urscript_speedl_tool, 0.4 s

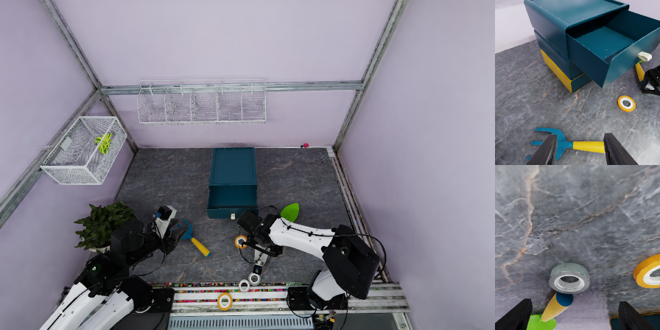R 59 853 303, 5 98 21, -96 -2 28, 84. L -237 692 305, 53 48 70, 80 -1 -60, 45. Camera 899, -1 77 64, 100 1 0

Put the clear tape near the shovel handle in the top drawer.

speedl(in_tool([0.004, 0.002, 0.025, 0.00, 0.00, 0.00]), a=5) # right
rq_move(23) # right
speedl(in_tool([0.000, 0.000, 0.000, 0.00, 0.00, 0.00]), a=5) # left
rq_move(128) # left
